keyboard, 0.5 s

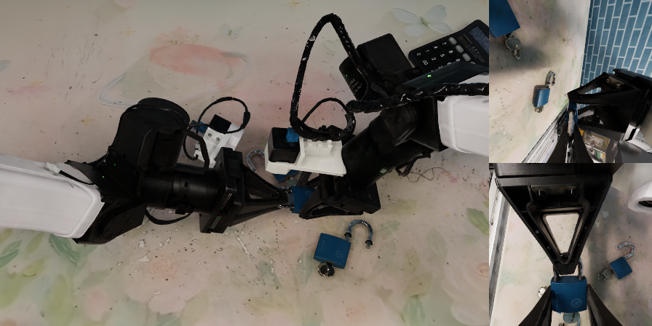R 74 611 352, -58 82 -3, -3 2 100, 37. L 32 604 347, 93 37 7, 36 -93 8, 6. Camera 716, -1 83 56, 100 1 0

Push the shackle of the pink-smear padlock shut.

R> d9 f1 w4 i1 q1 j2 x37 L> a13 s2 i3 e1 x6
